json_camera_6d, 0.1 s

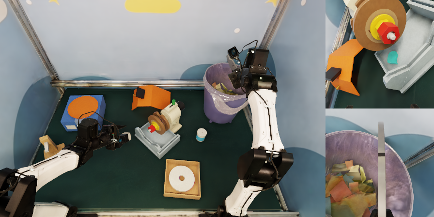R 323 -152 802, 12 -32 94, 86 -45 -26, 5. L -174 109 860, 68 -18 71, 16 98 9, 53. Camera 882, 2 -64 -76
{"right": {"position": [0.323, -0.152, 0.802], "rotation": [-0.501, -0.838, -0.218, 0.857, -0.445, -0.258], "gripper": 0.005}, "left": {"position": [-0.174, 0.109, 0.860], "rotation": [0.717, -0.053, -0.695, 0.162, 0.982, 0.092], "gripper": 0.053}}

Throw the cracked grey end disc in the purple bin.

{"right": {"position": [0.329, -0.169, 0.798], "rotation": [-0.497, -0.818, -0.288, 0.858, -0.415, -0.301], "gripper": 0.000}, "left": {"position": [-0.174, 0.109, 0.860], "rotation": [0.717, -0.053, -0.695, 0.162, 0.982, 0.092], "gripper": 0.054}}
